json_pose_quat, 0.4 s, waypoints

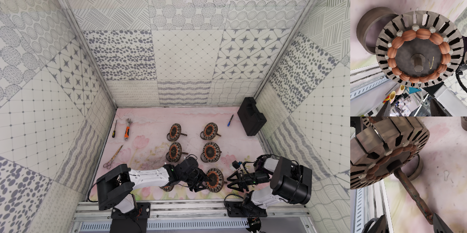R 119 -236 52, -2 85 -53, 77 -32 -55, 53. L 101 -94 114, -12 -82 -56, 52 -54 66, 48. Camera -94 69 906, 63 0 -77, -1 -100 0
{"right": {"position": [0.119, -0.236, 0.052], "rotation": [0.443, -0.789, -0.377, -0.197], "gripper": 0.053}, "left": {"position": [0.101, -0.094, 0.114], "rotation": [0.431, 0.858, 0.213, -0.180], "gripper": 0.048}}

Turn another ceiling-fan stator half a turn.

{"right": {"position": [0.129, -0.239, 0.043], "rotation": [0.406, -0.792, -0.402, -0.218], "gripper": 0.054}, "left": {"position": [0.130, -0.100, 0.101], "rotation": [0.434, 0.835, 0.297, -0.163], "gripper": 0.049}}
